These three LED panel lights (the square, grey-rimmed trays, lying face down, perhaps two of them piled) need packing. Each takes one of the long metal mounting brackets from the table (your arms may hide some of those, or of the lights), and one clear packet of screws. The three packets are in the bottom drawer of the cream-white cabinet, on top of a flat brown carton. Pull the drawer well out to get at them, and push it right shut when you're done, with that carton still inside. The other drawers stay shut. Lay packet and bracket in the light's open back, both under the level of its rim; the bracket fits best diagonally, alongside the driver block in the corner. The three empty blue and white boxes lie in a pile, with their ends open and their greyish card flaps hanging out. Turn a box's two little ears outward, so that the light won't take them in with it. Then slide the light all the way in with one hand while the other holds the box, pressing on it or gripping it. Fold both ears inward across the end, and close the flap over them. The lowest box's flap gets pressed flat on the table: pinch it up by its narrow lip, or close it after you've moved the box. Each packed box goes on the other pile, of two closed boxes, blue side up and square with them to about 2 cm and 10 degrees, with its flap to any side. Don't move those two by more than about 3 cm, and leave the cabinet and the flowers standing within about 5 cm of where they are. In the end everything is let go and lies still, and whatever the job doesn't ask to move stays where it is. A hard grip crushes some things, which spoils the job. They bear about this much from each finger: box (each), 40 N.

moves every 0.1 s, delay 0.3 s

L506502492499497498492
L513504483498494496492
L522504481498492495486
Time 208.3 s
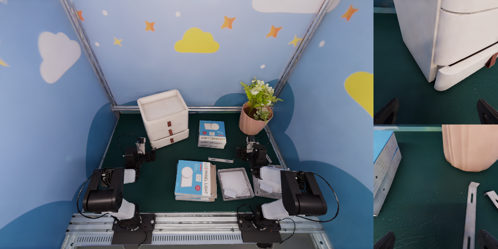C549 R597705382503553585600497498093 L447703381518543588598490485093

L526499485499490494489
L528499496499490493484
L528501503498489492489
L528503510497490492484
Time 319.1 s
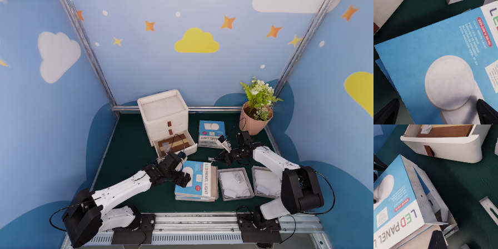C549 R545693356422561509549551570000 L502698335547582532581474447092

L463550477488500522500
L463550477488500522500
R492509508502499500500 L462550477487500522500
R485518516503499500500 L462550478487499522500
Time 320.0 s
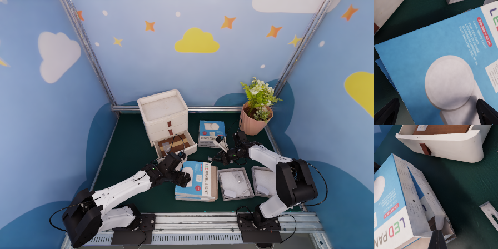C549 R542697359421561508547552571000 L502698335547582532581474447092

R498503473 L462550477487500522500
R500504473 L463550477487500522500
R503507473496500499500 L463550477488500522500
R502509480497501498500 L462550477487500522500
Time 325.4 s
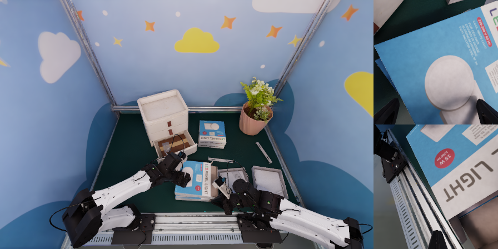C549 R536698304421561510549551571000 L502698335547582532581474447092

R507498514501497500500 L463550477487500522500
R501494512502497502500 L462550477488500522500
R494493507503496503500 L462550477487500522500
R486495501502495502500 L462550477487500522500
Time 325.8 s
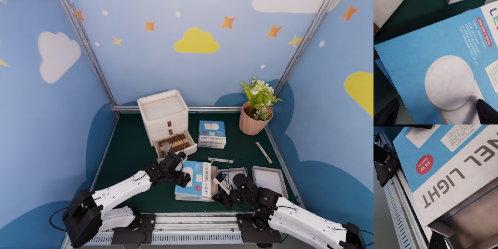C549 R538700309423563511551551569000 L502698335547582532581474447092

R482495500502496503500 L463550477487500522500
R485495501502497502500 L463550477487500522500
R491494505 L462550477487500522500
R503492511 L462550477487500522500
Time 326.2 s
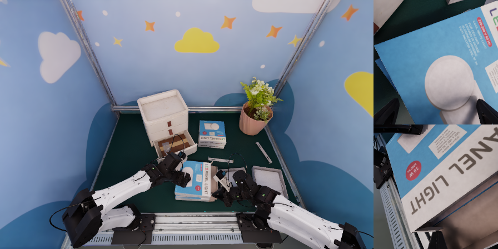C549 R537701310423563509550551571000 L502698335547582532581474447092

R509491514501499502500 L462550477487500522500
R513490514 L463550477487500522500
R511491508501495501500 L463550477487500522500
R508492501500494501500 L463550477488500522500
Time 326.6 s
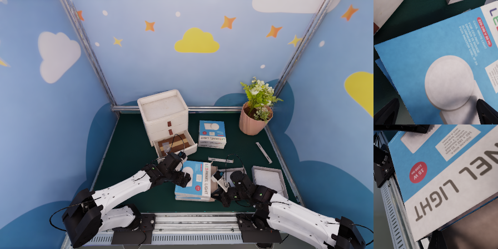C549 R537701313423562512551550570000 L502698335547582532581474447092

R506494499499494501500 L462550477487500522500
R506494499499495501500 L462550477487499522500
R506493500499495501500 L462550477487500522500
R505493501499496501500 L462550477488500522500
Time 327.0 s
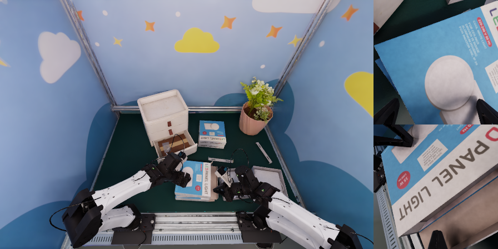C549 R541700317422562513551550570000 L502698335547582532581474447092

R505493501498496501500 L462550477487500522500
R502494499498496501500 L462550477487500522500
R500494497498496501500 L462550477487500522500
R499493496499496501500 L463550477487500522500
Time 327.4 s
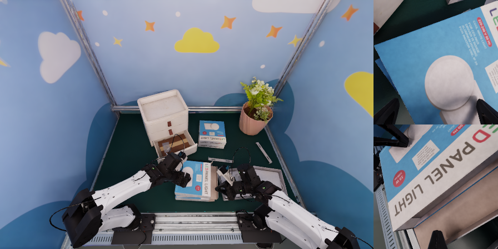C549 R543700318423562513551550570000 L502698335547582532581474447092

R499493496499496501500 L463550477487500522500
R499493497499497502500 L463550477487500522500
R498493497499497502500 L462550477487500522500
R499494498 L462550477487500522500
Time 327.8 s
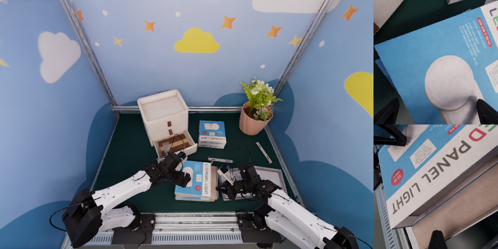C549 R544700318423562511550550571000 L502698335547582532581474447092

R499497498 L462550477487500522500
L463550477487500522500
L463550477487500522500
L463550477488500522500
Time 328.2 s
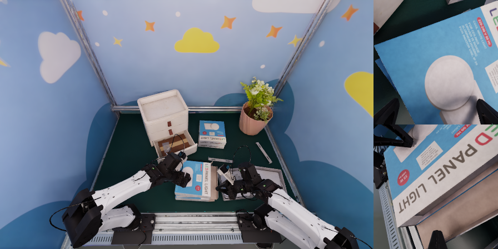C549 R543698318421561510548551572000 L502698335547582532581474447092

L462550477488500522500
L462550477487499522500
R501498513501499500500 L462550477487499522500
R501495526502498499500 L462550477487500522500
R501491537 L462550477487500522500
R499489538503498501500 L463550477487500522500
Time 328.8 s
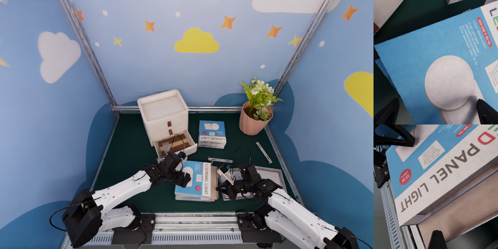C549 R543698318421561509548551571000 L502698335547582532581474447092

R500489535503498501500 L463550477487500522500
R500488534502497502500 L462550477487500522500
R500489535501497501500 L462550477487500522500
R500490534 L462550477487500522500
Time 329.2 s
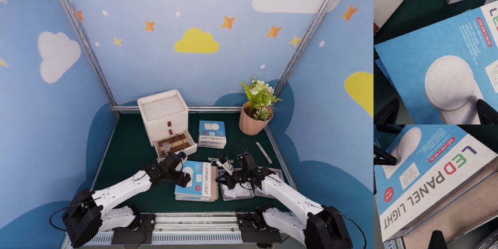C549 R544697331423563509550551570000 L502698335547582532581474447092

R499493532 L463550477487500522500
R499494532 L463550477487500522500
R499498531 L462550477487500522500
R499499528 L462550477487500522500
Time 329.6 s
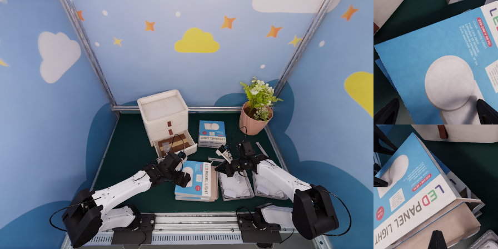C549 R544693345423563509549551571000 L502698335547582532581474447092

R498501517 L463550477488500522500
R495503512 L463550477487500522500
R493505509 L462550477487499522500
R492506509 L462550477487500522500
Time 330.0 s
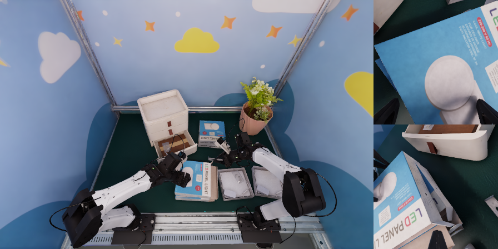C549 R543693356422563509549550571000 L502698335547582532581474447092

R494506507 L462550477487500522500
R493506504 L462550477487500522500
R494507502 L463550477487500522500
R494509500 L463550477487500522500
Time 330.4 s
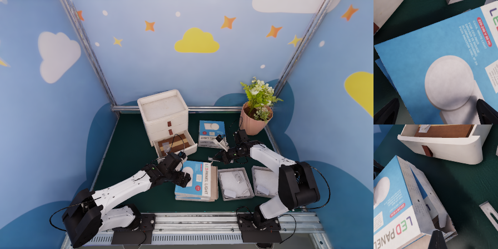C549 R543695358423563508549551571000 L502698335547582532581474447092

R494511497 L462550477488500522500
R495514495 L462550477488500522500
R495517493497500500500 L462550477487499522500
R496516493496501500500 L462550477487500522500
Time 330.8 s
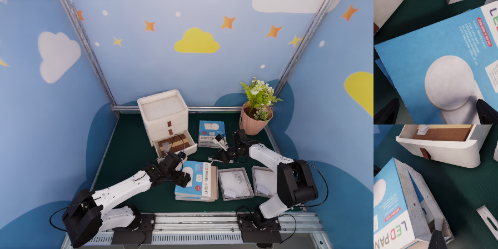C549 R542695360422562510548549572000 L502698335547582532581474447092

R496513493496501500500 L462550477487500522500
R497510494497500500500 L462550477487500522500
R497509494497500500500 L463550477487500522500
R498509493497500500500 L463550477487500522500
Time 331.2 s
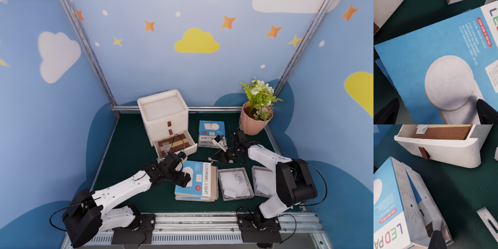C549 R541697360422562510548550572000 L502698335547582532581474447092

R498509493496500500500 L462550477487500522500
R498507493497500500500 L462550477487500522500
R498504496 L462550477487500522500
R499502497 L463550477487500522500
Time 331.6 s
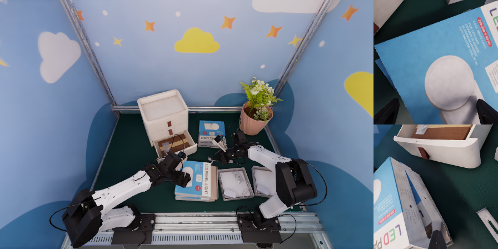C549 R541698359422562509548550572000 L502698335547582532581474447092

R499501497 L463550477487500522500
R499501497 L462550477487500522500
R499501497 L462550477487500522500
R499501497 L462550477488500522500
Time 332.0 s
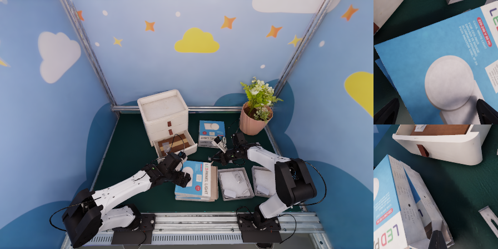C549 R541699359422562509548551571000 L502698335547582532581474447092

R500501497 L463550477487500522500
R500500497 L462550477487499522500
L462550477487500522500
L462550477487500522500
R501498502 L462550477487500522500
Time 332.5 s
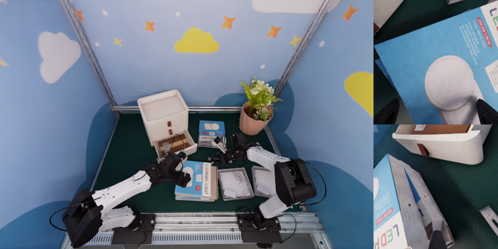C549 R541700359422562509548551571000 L502698335547582532581474447092

R501498502 L463550477487500522500
R501498503 L463550477487500522500
R501498503 L462550477488500522500
R501498503 L462550477488500522500
